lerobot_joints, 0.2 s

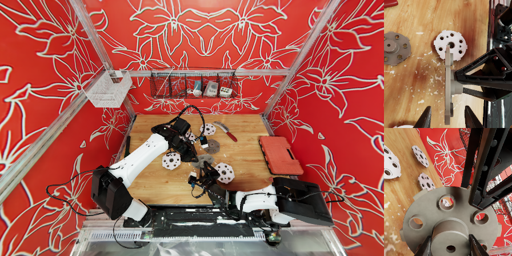R joints 78 95 28 52 60 -49, 216 6 154, 95 29 -11, 23 -42 88, 42. L joints -32 90 79 -61 30 41, 243 49 200, -3 -58 -81, -98 -16 15, 36. Camera -60 64 791, 64 1 -76, 0 -100 -1
{"right_j1.pos": 77.9, "right_j2.pos": 95.3, "right_j3.pos": 28.4, "right_j4.pos": 51.8, "right_j5.pos": 59.7, "right_j6.pos": -49.2, "right_grip.pos": 46, "left_j1.pos": -32.4, "left_j2.pos": 90.1, "left_j3.pos": 79.4, "left_j4.pos": -60.6, "left_j5.pos": 30.4, "left_j6.pos": 41.0, "left_grip.pos": 39}

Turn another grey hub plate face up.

{"right_j1.pos": 77.9, "right_j2.pos": 95.3, "right_j3.pos": 28.4, "right_j4.pos": 51.8, "right_j5.pos": 59.7, "right_j6.pos": -49.2, "right_grip.pos": 0, "left_j1.pos": -32.4, "left_j2.pos": 90.1, "left_j3.pos": 79.4, "left_j4.pos": -60.6, "left_j5.pos": 30.4, "left_j6.pos": 41.0, "left_grip.pos": 0}
